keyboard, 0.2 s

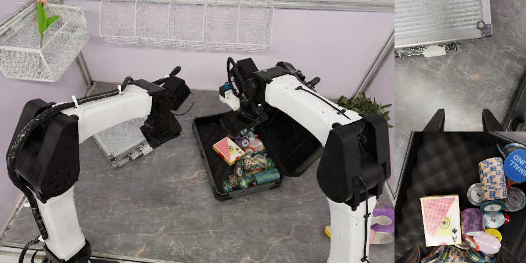R 128 581 523, -12 95 28, 84 -5 54, 79. L -106 606 497, -7 95 30, 84 -11 53, 39. Camera 721, 0 75 66, 100 0 0

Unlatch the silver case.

R> d1 L> a10 f1 s3 i1 q2 j2
